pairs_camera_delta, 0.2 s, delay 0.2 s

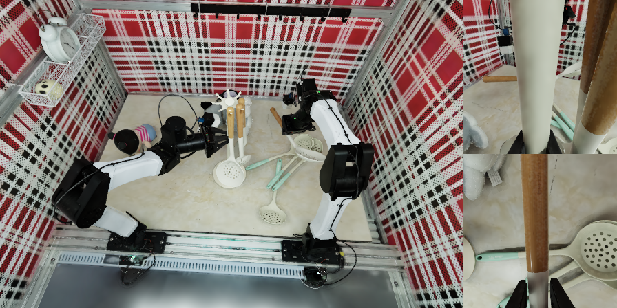R 216 -88 930, -21 29 93, 95 -15 27, 19. L -8 -58 805, 96 -18 24, 28 78 -55, 18. Camera 885, 1 -56 -83

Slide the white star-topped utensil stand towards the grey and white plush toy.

R: position x=+0 y=+0 z=+0 grip=-19 | L: position x=-35 y=-29 z=+14 rotation rx=+0.5 ry=-3.1 rz=-4.7 grip=-18
